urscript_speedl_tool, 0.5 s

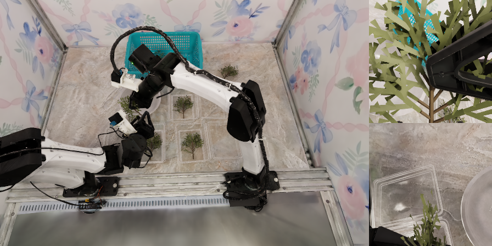R -182 641 409, -63 78 -7, 15 21 97, 18. L -156 693 386, 7 16 98, 78 -63 5, 44. Camera 838, 0 89 46, 100 0 0

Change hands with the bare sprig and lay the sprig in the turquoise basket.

speedl(in_tool([0.000, 0.000, 0.000, 0.00, 0.00, 0.00]), a=5) # right
rq_move(255) # right
speedl(in_tool([0.000, 0.000, -0.012, -0.03, -0.05, 0.02]), a=5) # left
rq_move(119) # left
